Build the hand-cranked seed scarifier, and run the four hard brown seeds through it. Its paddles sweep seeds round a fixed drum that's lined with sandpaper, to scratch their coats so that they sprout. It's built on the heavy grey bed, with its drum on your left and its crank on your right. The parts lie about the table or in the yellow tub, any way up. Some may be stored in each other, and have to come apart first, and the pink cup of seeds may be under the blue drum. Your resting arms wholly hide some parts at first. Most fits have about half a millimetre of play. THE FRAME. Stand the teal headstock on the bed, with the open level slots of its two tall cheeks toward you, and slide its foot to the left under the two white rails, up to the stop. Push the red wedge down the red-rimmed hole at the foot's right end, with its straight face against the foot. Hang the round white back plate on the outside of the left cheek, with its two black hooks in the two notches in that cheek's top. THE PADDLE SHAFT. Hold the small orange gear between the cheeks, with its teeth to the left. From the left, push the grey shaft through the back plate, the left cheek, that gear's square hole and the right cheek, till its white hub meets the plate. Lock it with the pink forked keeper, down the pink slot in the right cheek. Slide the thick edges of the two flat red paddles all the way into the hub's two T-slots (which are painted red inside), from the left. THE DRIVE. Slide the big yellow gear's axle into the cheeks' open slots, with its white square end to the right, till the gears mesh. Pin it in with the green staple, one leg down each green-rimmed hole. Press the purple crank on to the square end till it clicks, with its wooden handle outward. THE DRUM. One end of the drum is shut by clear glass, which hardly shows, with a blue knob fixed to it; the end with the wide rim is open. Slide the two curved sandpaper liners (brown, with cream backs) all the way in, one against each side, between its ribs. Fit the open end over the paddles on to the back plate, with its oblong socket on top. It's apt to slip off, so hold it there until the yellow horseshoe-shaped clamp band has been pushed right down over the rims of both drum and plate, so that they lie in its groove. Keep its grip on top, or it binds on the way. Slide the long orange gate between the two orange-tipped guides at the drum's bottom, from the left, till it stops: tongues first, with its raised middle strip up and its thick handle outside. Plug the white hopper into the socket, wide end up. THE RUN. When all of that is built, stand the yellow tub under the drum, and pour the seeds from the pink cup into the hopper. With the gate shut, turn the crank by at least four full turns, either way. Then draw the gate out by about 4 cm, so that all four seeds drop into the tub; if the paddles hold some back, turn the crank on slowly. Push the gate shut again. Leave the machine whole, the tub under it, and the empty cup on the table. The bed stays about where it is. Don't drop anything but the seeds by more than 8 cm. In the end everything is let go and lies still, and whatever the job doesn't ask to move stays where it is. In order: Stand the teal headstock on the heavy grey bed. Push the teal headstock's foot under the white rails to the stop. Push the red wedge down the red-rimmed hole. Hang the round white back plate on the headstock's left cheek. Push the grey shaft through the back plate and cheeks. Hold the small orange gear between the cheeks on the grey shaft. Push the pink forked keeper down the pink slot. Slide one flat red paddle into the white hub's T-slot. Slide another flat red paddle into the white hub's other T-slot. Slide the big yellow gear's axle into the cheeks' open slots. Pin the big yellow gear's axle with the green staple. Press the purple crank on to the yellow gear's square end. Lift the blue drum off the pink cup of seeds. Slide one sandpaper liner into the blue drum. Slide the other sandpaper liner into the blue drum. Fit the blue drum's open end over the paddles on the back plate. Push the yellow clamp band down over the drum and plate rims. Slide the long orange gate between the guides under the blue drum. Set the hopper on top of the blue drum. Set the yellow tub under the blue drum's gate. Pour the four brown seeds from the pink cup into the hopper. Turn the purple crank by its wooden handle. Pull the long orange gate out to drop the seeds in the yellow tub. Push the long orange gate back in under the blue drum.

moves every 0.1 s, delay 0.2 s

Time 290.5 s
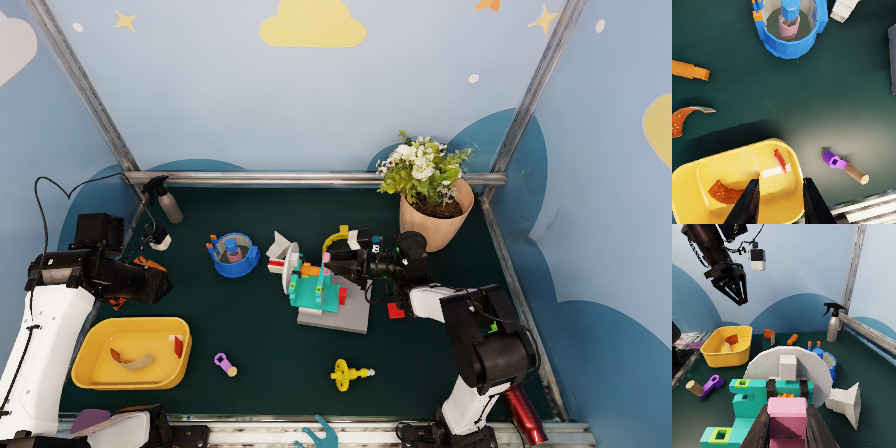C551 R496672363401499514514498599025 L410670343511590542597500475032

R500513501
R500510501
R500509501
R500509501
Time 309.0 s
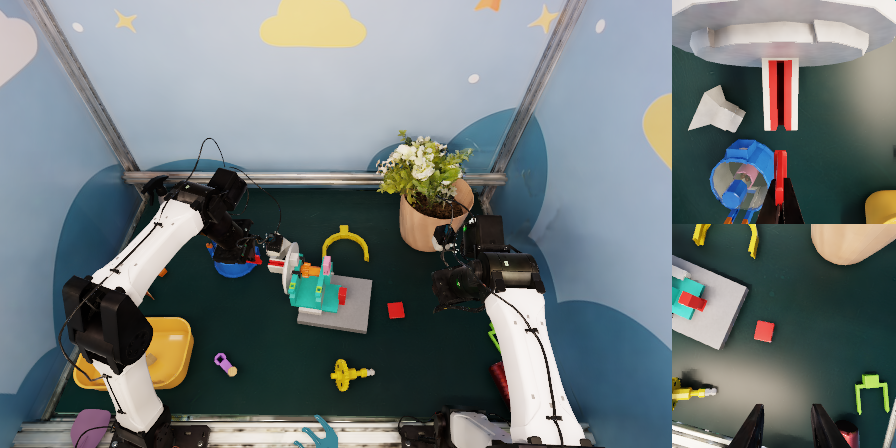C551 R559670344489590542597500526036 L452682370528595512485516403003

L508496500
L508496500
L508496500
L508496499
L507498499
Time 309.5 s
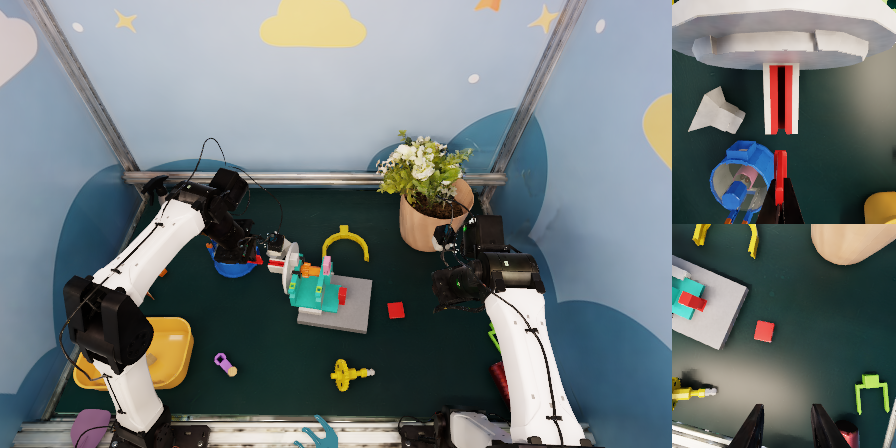C551 R559670344489590542597500526036 L452682370528595512485516402003

L504499499
hold
hold
hold
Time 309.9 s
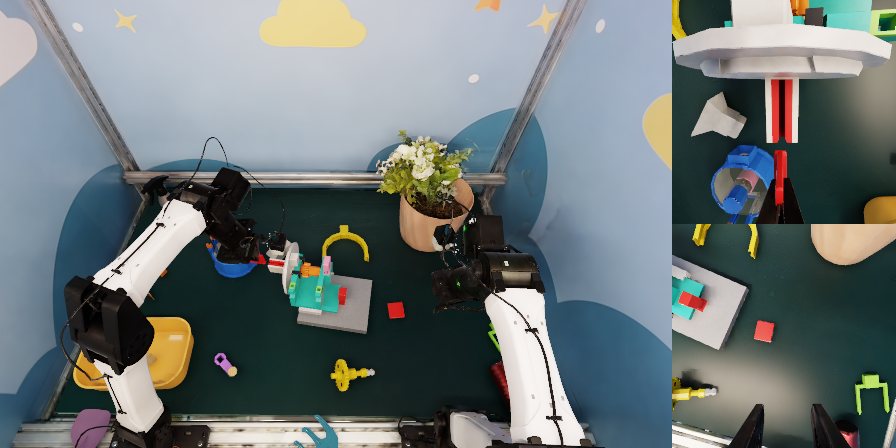C551 R559670344489590542597500526036 L454681369530595512486516402003

hold
L501500500501500501497
L503501499501500502497
L505501499
L505501499
hold
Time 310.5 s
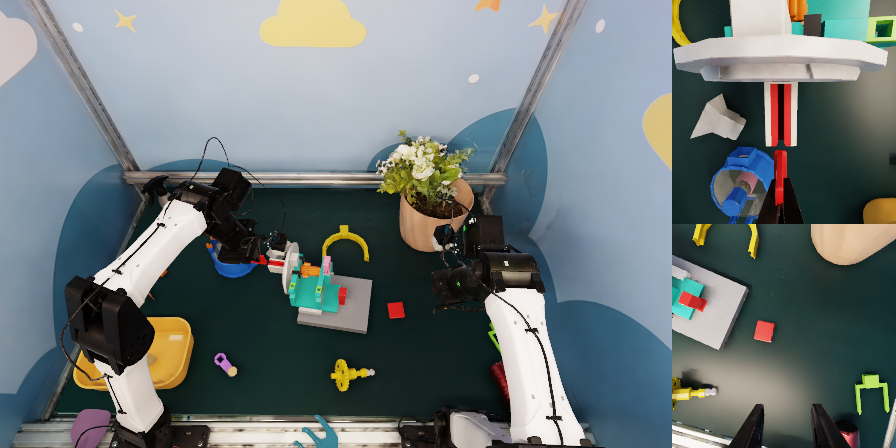C551 R559670344489590542597500526036 L455681369531595511486516402003

L498501502
L498500502
L498500502
L498500502
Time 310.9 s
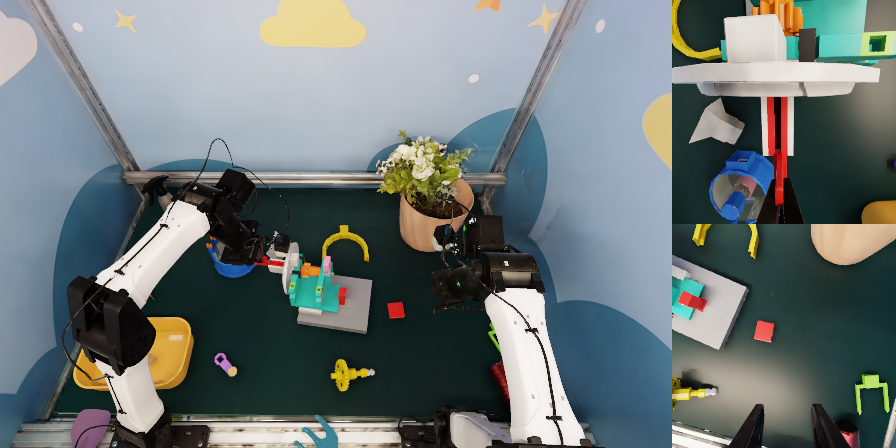C551 R559670344489590542597500526036 L456681368530595511485516402003

L498500502
hold
hold
hold
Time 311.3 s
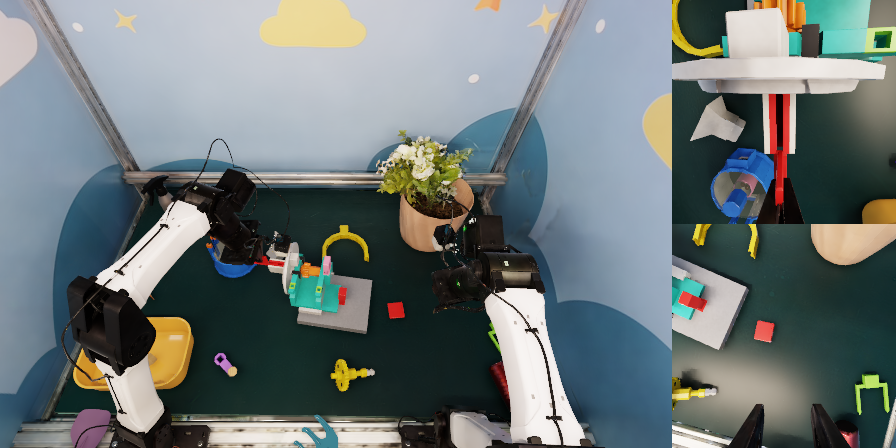C551 R559670344489590542597500526036 L456681369529595512485517402003

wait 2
L501500500
L502500500
L503500500
L504500499
L505500499
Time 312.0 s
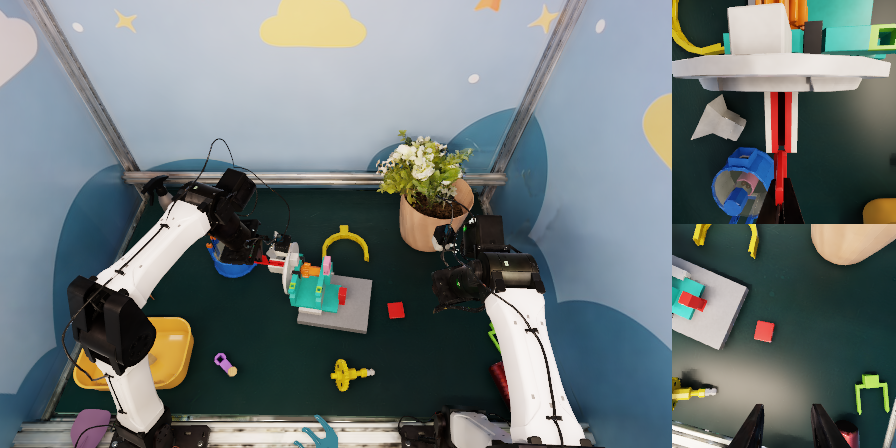C551 R559670344489590542597500526036 L456681369529595512485517402003

L505499499
L506499498
L507500498
L507500497
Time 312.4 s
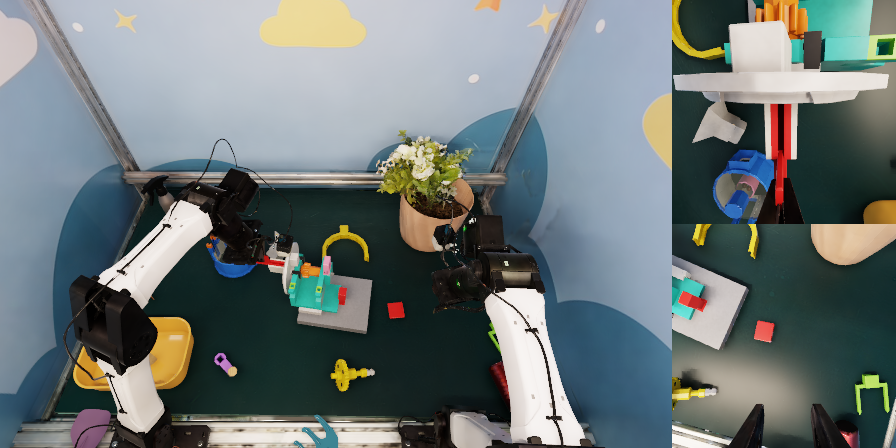C551 R559670344489590542597500526036 L457681369529595512485517403003

L508499498
L509498498
L508499499
L508499498
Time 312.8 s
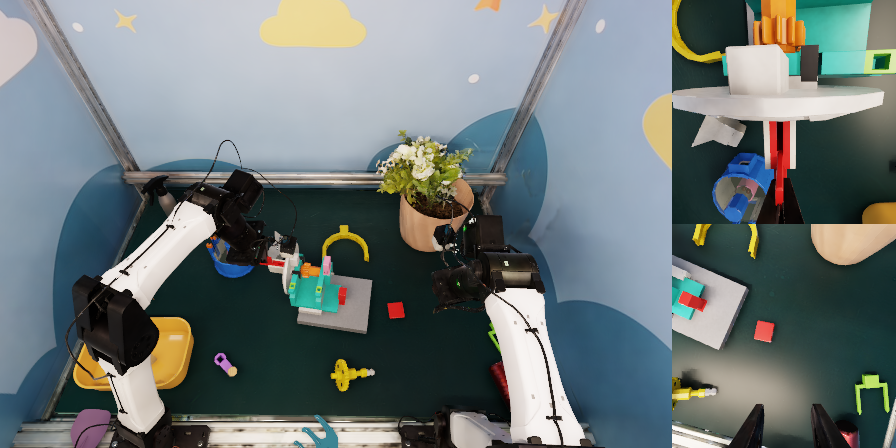C551 R559670344489590542597500526036 L459681368528595512485517403003

L509499498
L508499499
L509499499
L509499499
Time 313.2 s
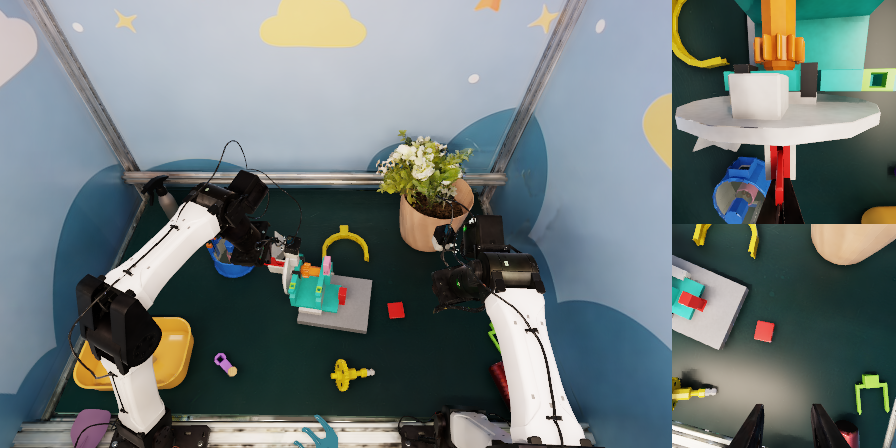C551 R559670344489590542597500526036 L461681368528595512485517403003

L508499499
L508499499
L508499499
L508499499
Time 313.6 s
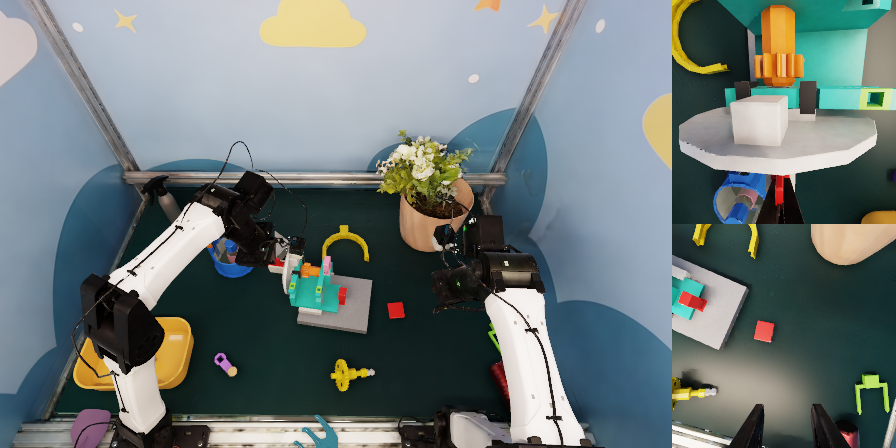C551 R559670344489590542597500526036 L464681367528595512485516403003

L509499499
L509498499
L508499499
L505499499
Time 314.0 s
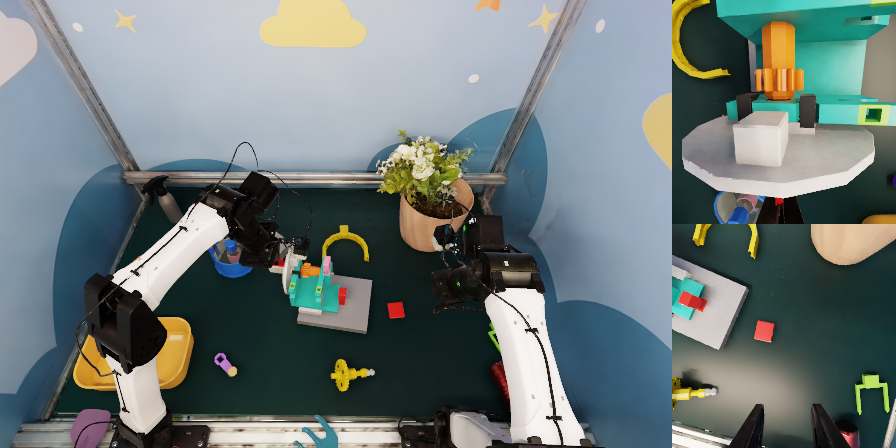C551 R559670344489590542597500526036 L466681367528595512485517403003

L503499499
L503499499
L503499499
L503499499
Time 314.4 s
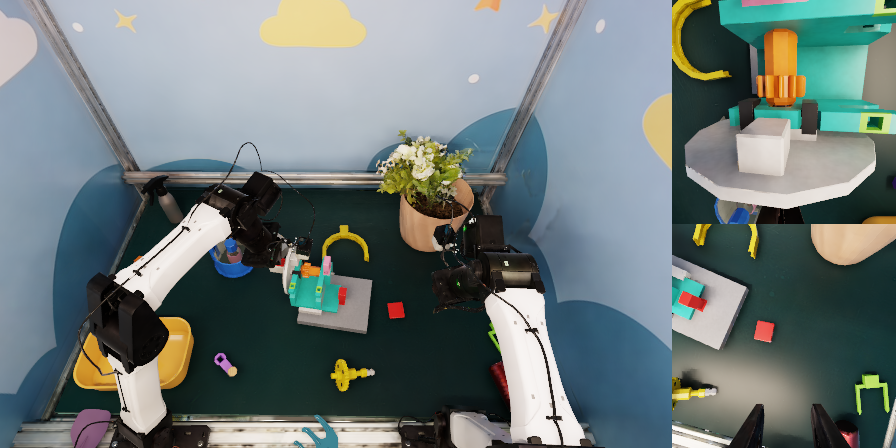C551 R559670344489590542597500526036 L467681367528595512485517403003

L503499499
L503499499
L503499499
L503499500
L502499500
L502499500
L502499500
L502499500
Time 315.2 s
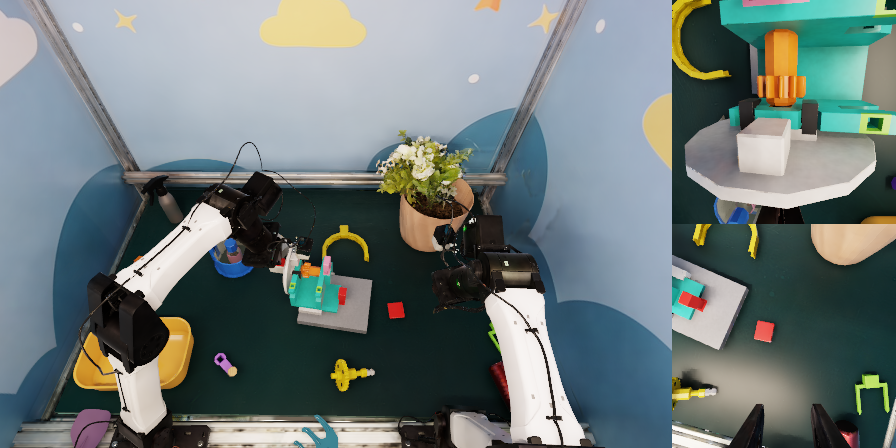C551 R559670344489590542597500526036 L467681367528595512486516402003

L502499500
L502499500
L502499500
L502499500
L502499500
L502499500
L502499500
L502499500
L502499500
L502499500
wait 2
L507498499500501497497
L511497499500502495497
L513496499500502494497
L516495498500503493497
L519494498500504492497
L522493497500504491497
L524493497500505490497
L526492496500505489497
L526492496500505489497
L526492497500505489497
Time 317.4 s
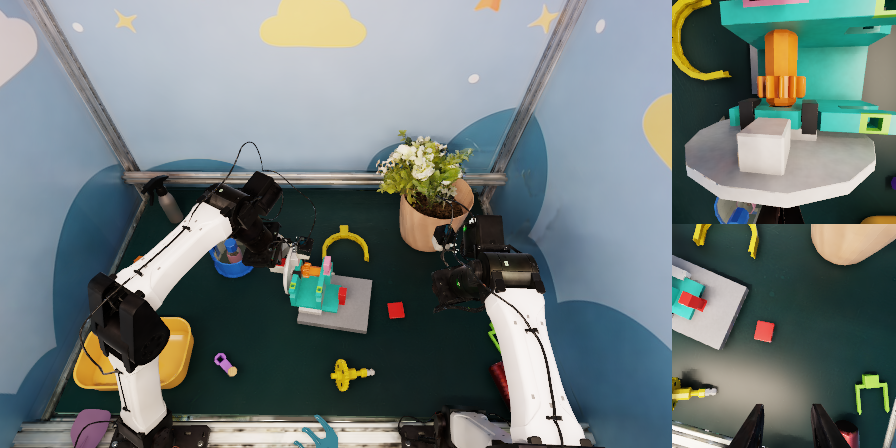C551 R559670344489590542597500526036 L467681367528595512486516402003

L526492497500505489497
L526492496501505489497
L526492496501505489497
L526492496501505489497
L526492496501505489497
L526492497501505489497
L526492497501505489497
L526492496501505489497
L521494497500504491514
L517495498500503493510
L513496498500502495507
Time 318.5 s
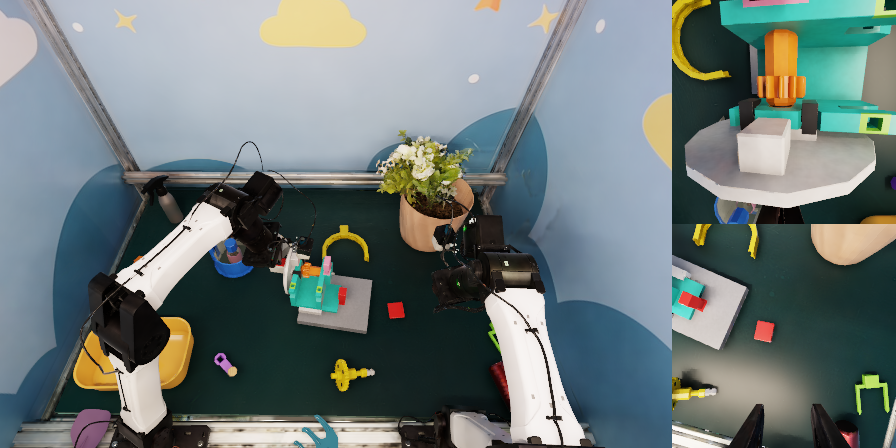C551 R559670344489590542597500526036 L467681367527595512486516402003

L498502500
L495503500499499501500
L493504501499498503500
L490504501499498504500
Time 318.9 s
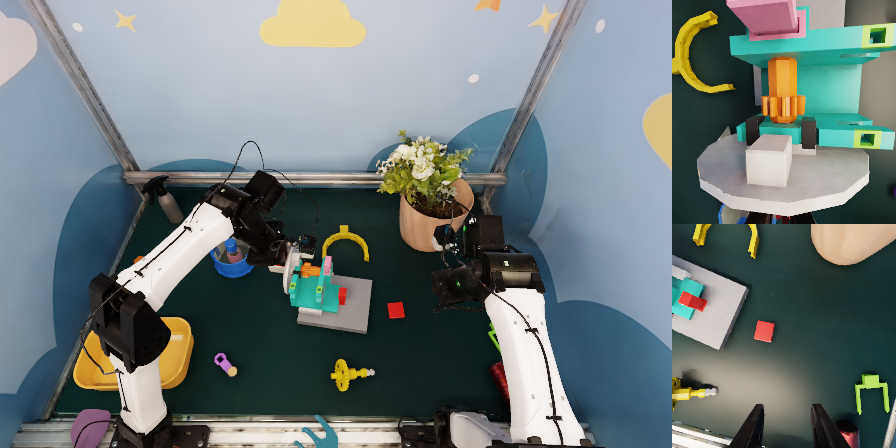C551 R559670344489590542597500526036 L471680367532594512484518403013

L489505501499498504500
L489505501499498504500
L489505501499498504500
L489505501499498504500
L489505501499498504500
L489505501499498504500
L489505501499498504500
L491505501499498504500
L492504500499498504500
L493504500499499503500
L494503500
L495503500
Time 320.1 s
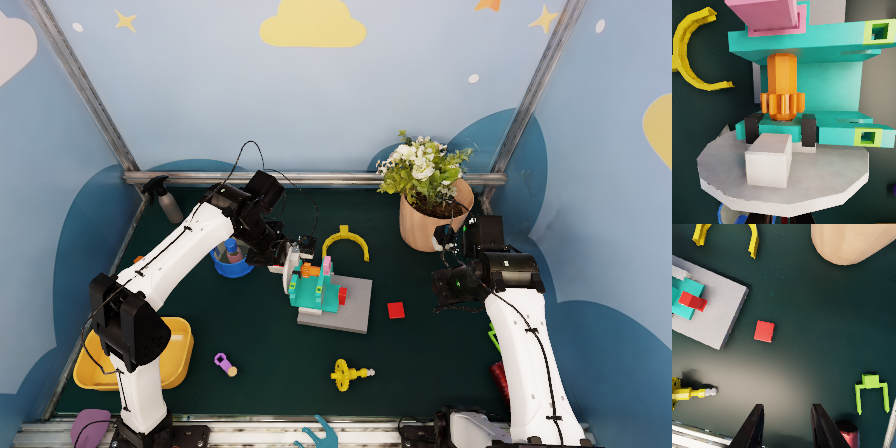C551 R559670344489590542597500526036 L470680367531594512484517403013

L495503501
L496502500
L496502500
L498502499
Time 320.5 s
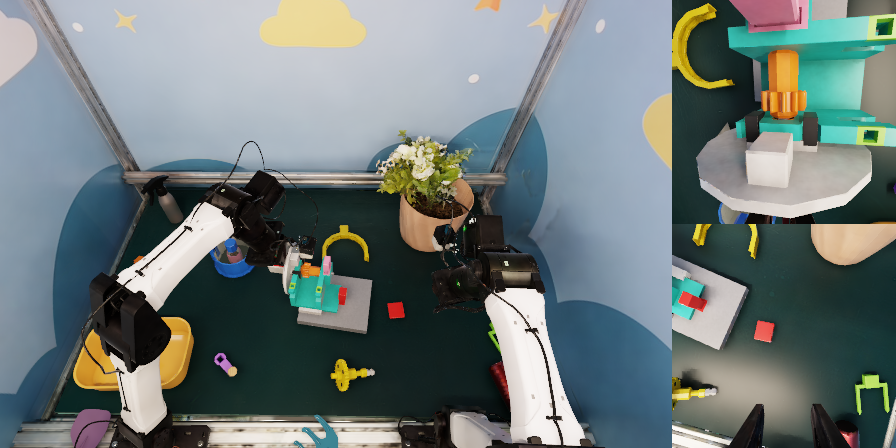C551 R559670344489590542597500526036 L470680367530595512485517403013

L499501499
hold
hold
hold
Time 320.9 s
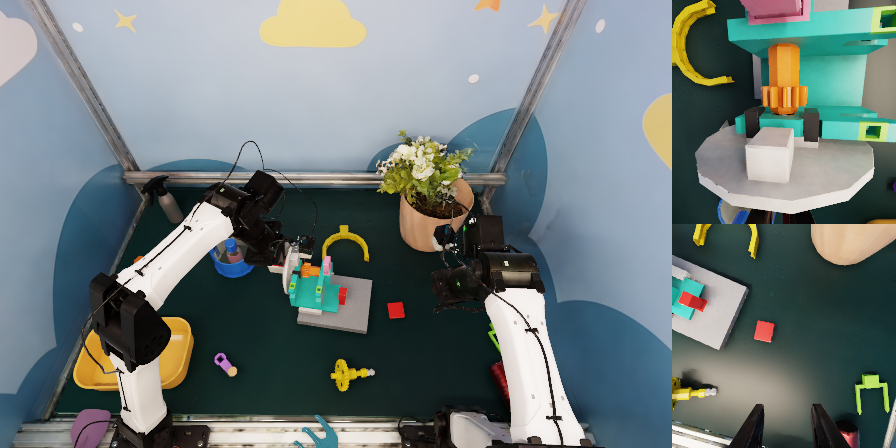C551 R559670344489590542597500526036 L469680367529595512485517403013

hold
L495488499
L490476498500499501500
L487465497
L486459496
L490472494
L493487493
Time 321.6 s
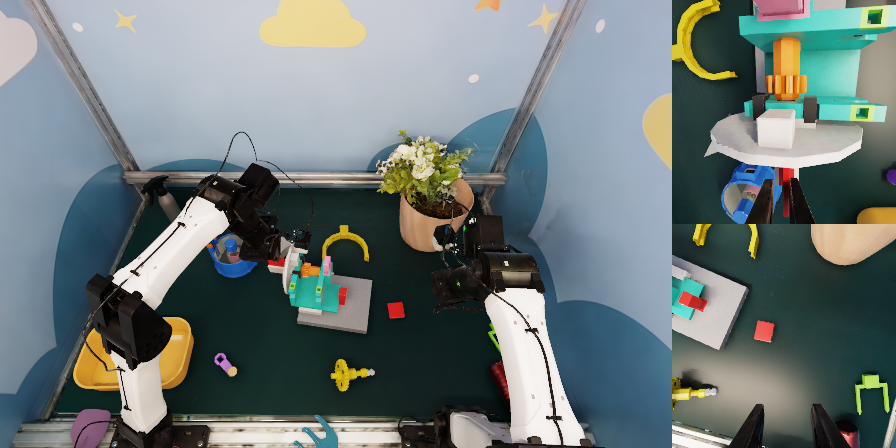C551 R559670344489590542597500526036 L466674368529595513486517403013

L497498494
L499499497
hold
L501497500
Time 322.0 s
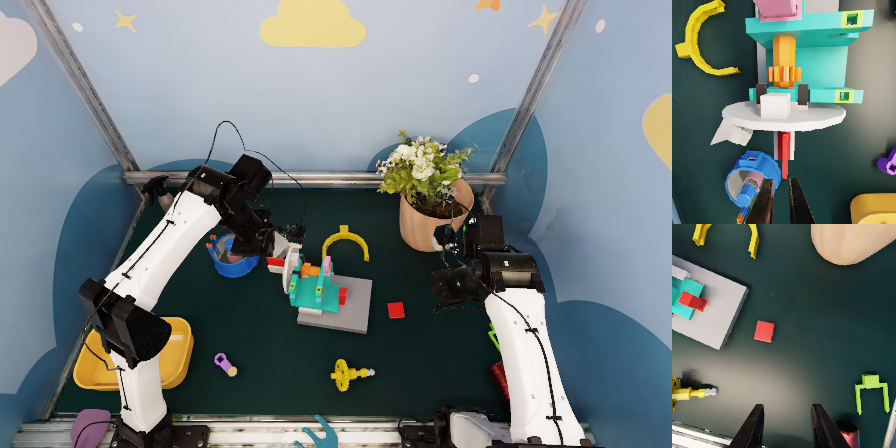C551 R559670344489590542597500526036 L464669366528595512486517402013

L501496501
L501496501
L501497501
L501498501
